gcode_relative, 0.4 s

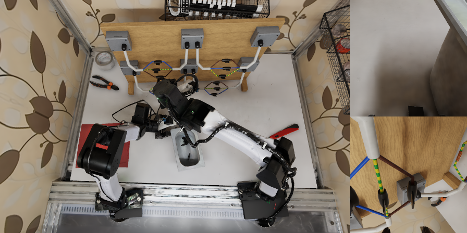R 410 92 257, 81 31 -50, -52 0 -85, 27. L 298 51 23, -1 -90 -44, -100 1 1, 52. Camera 66 55 886, 32 -1 -95, -6 -100 -1

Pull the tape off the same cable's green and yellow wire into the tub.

T1 G91 G1 X0.0 Y0.0 Z0.0 A0.0 B0.0 C0.0 S27.0
T2 G91 G1 X-0.8 Y0.2 Z-9.8 A0.1 B0.3 C0.0 S52.0
